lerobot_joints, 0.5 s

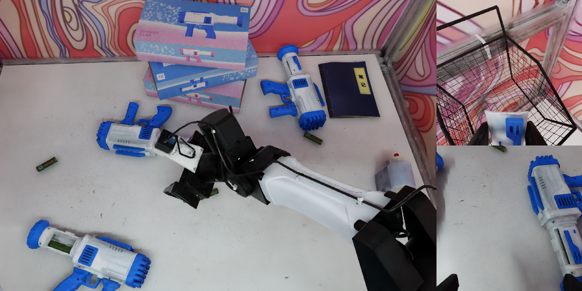R joints 39 107 70 -9 -23 -24, 340 50 115, 25 70 -66, 95 -32 1, 92. L joints 6 121 138 -55 -44 -25, 508 481 372, 48 77 -43, 83 -55 -6, 34. Camera 20 -17 795, 49 -3 -87, -3 -100 2
{"right_j1.pos": 39.3, "right_j2.pos": 107.3, "right_j3.pos": 69.8, "right_j4.pos": -8.9, "right_j5.pos": -23.2, "right_j6.pos": -23.6, "right_grip.pos": 99, "left_j1.pos": 6.0, "left_j2.pos": 120.8, "left_j3.pos": 138.4, "left_j4.pos": -54.8, "left_j5.pos": -44.4, "left_j6.pos": -24.5, "left_grip.pos": 36}

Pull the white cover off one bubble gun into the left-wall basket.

{"right_j1.pos": 26.4, "right_j2.pos": 111.6, "right_j3.pos": 69.6, "right_j4.pos": -6.9, "right_j5.pos": -39.2, "right_j6.pos": -35.2, "right_grip.pos": 100, "left_j1.pos": 7.6, "left_j2.pos": 123.8, "left_j3.pos": 141.9, "left_j4.pos": -50.5, "left_j5.pos": -43.1, "left_j6.pos": -22.9, "left_grip.pos": 0}
